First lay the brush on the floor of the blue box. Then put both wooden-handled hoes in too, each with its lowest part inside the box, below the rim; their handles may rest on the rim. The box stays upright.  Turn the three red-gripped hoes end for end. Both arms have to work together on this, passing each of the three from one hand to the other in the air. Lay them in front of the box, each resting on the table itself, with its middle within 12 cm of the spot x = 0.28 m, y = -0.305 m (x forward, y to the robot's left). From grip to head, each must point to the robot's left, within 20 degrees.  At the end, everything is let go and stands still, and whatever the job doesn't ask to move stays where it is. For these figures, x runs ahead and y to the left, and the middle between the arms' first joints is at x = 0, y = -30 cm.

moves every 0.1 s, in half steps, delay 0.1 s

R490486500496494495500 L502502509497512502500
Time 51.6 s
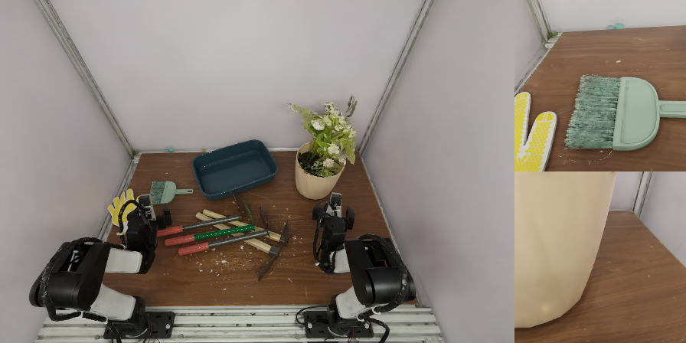C549 R570693375531520593595490470092 L398696376476525594597513521093

R482472499492488493500 L506504518495522504500
R468444502487478487495 L508506524492532506493
R455424504485470481495 L517506532491540505493
R461450505482474484500 L519506528492534503500
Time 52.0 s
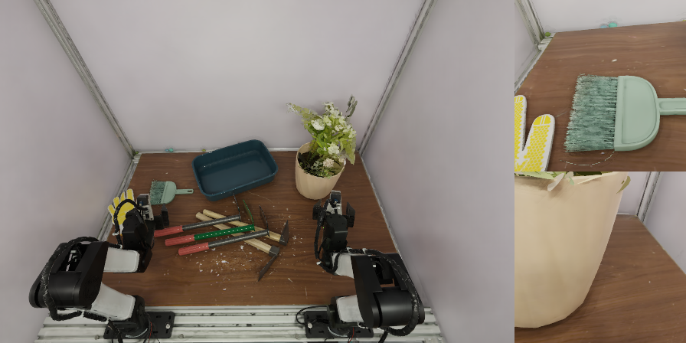C549 R568687374527520594596486475090 L396697377482527595598514514088

R456470499471472479495 L524508527491534505500
R451484495464470477495 L525512526489536506500
R455478494468472479500 L518510524492530506500
R444462490476470478495 L517508525492532506493
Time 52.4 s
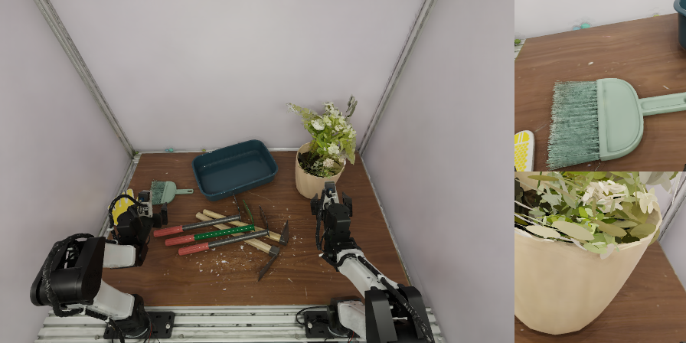C549 R562677375517526595597477490084 L398697381496530595599516499086

R436468486472466477495 L518512524491536505493
R443478486474470480500 L516508523492532503500
R437478481476470478495 L517508522492534503500
R429484474474470477495 L522512521491536505500
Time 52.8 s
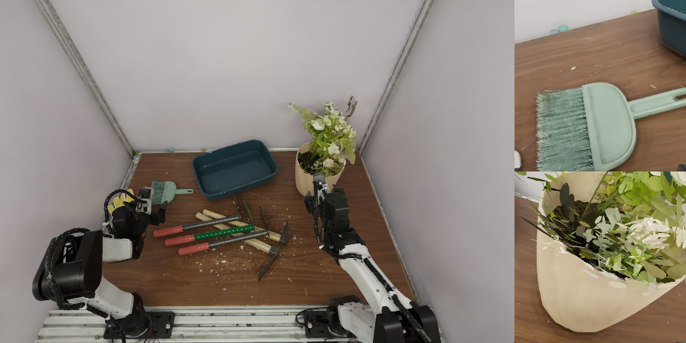C549 R553670375505535594594467507079 L399698384508532594597518485079

R436488476480472480500 L518510519491532505500
R439492474481474479495 L518512519491532505493
R435502469480472478495 L518514519491536505493
R441502473482476481500 L515514516491530505500
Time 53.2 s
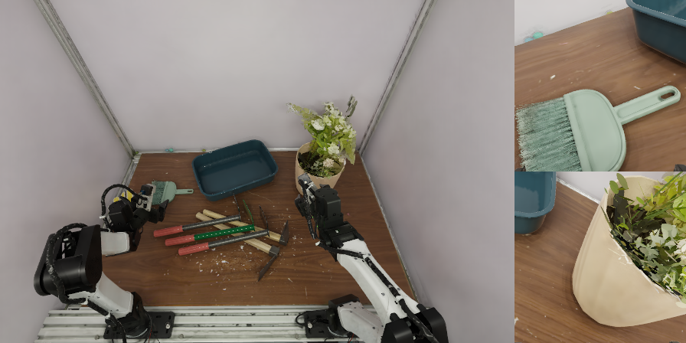C549 R542670372494545589588460526072 L400699388521536591594519471075

R439506474482474481495 L515514516490532503500
R439518474480474478495 L519514515490536503500
R446518476484478480500 L514512515491530502500
R442518474483476478495 L515514513490532503493
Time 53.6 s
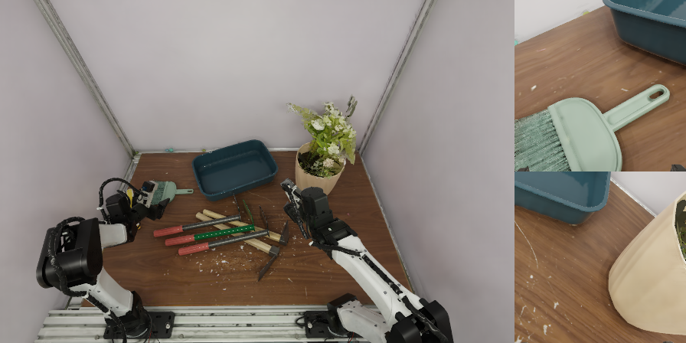C549 R530672367485554583579456543067 L401699391532539586589520458073

R442516474483476478500 L517516512490536503493
R448510479487478480500 L514514512490532503500
R446514476487476480500 L513516510488532501500
R442518474483474478500 L518518506487534500500
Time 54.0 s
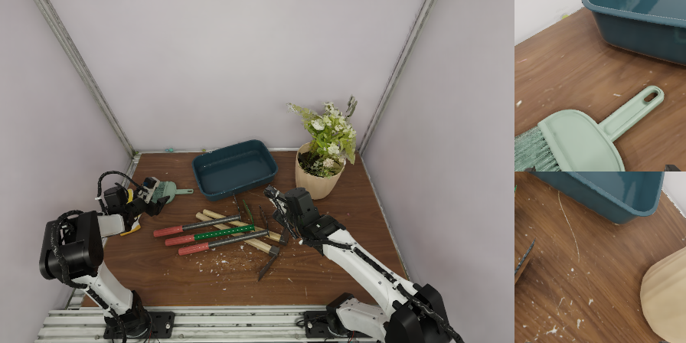C549 R521675364479562576568454557063 L402700395541542581582521447066

R448512479485478481500 L515518506487530500500
R444514477484476480491 L515518506487532500492
R439518471483474478491 L516518505487536500492
R448514475485476481495 L515516503489532499500
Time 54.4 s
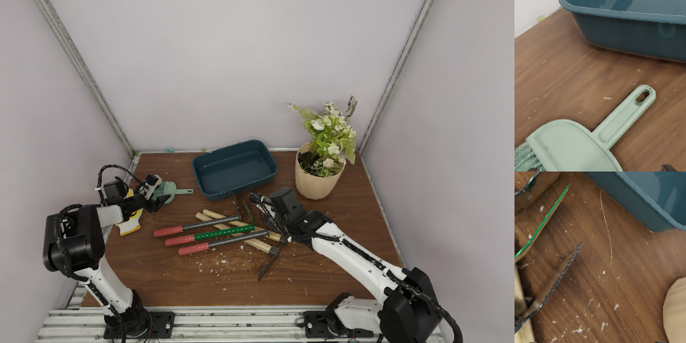C549 R512678360476570567556454569059 L403701397550545573574521436063

R443518473484474480500 L517518502487532500500
R441520470483472478500 L519520498486534498500
R445516475485476481500 L516516500486530498500
R441520470482474481491 L517516499486532498493
